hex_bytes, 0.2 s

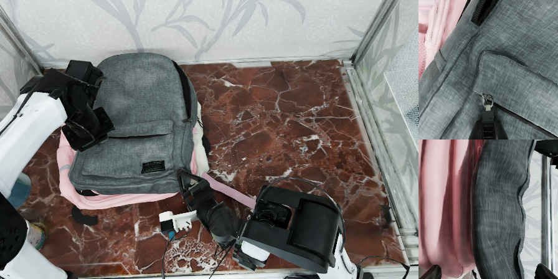R -76 695 266, -60 8 80, -6 -100 6, 84. L -297 645 356, -10 99 14, 82 0 57, 9. Camera 789, -2 87 48, 100 2 0

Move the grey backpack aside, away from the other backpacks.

80180984B7DD7F7802184800800800800800800F7E
